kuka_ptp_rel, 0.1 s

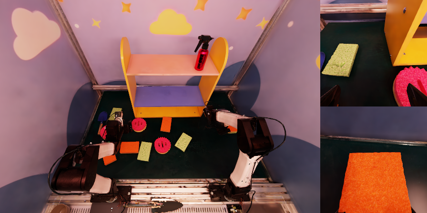R joints 8 114 72 -49 52 92, 354 -398 58, 7 -78 -62, -100 -9 1, 57. L joints -1 89 25 39 -1 1, 394 301 84, 90 0 -43, -1 -100 -2, 98. Camera -54 62 799, 63 -1 -78, -1 -100 1

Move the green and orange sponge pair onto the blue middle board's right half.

R: PTP_REL {A1 0.01, A2 -0.06, A3 -0.08, A4 0.00, A5 0.00, A6 0.02}
R: GRIP(15.4)
